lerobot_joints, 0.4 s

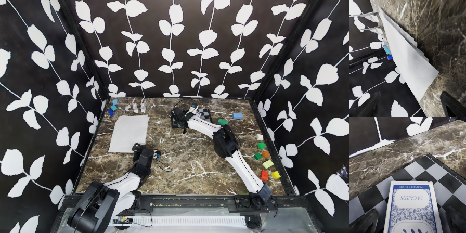R joints 42 152 130 -44 56 62, 523 -42 47, 70 -50 -51, -57 -82 2, 93. L joints -24 63 6 19 -43 77, 263 310 61, 80 39 -46, -51 3 -86, 82. Camera -134 115 885, 62 -2 -79, -2 -100 2
{"right_j1.pos": 42.3, "right_j2.pos": 152.4, "right_j3.pos": 129.7, "right_j4.pos": -44.3, "right_j5.pos": 56.2, "right_j6.pos": 61.9, "right_grip.pos": 100, "left_j1.pos": -24.1, "left_j2.pos": 62.9, "left_j3.pos": 6.1, "left_j4.pos": 18.8, "left_j5.pos": -43.4, "left_j6.pos": 76.6, "left_grip.pos": 89}

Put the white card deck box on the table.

{"right_j1.pos": 42.3, "right_j2.pos": 152.4, "right_j3.pos": 129.7, "right_j4.pos": -44.2, "right_j5.pos": 56.2, "right_j6.pos": 61.9, "right_grip.pos": 100, "left_j1.pos": -23.9, "left_j2.pos": 64.5, "left_j3.pos": 5.5, "left_j4.pos": 21.0, "left_j5.pos": -43.0, "left_j6.pos": 76.5, "left_grip.pos": 87}
